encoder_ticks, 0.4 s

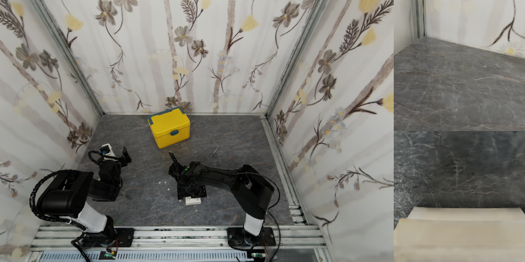R joints 56 101 65 -53 0 50, 169 -47 36, 0 0 -100, 10 -99 0, 82. L joints 0 92 13 69 -18 -8, 368 348 111, 95 28 -17, 30 -95 9, 95. Camera -130 -58 888, 64 -1 -77, -1 -100 1
2686,3198,2792,1440,2048,2619,82,2050,3100,2201,2835,1841,1955,95

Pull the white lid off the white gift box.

2679,3201,2780,1450,2048,2610,72,2050,3100,2201,2835,1841,1955,95
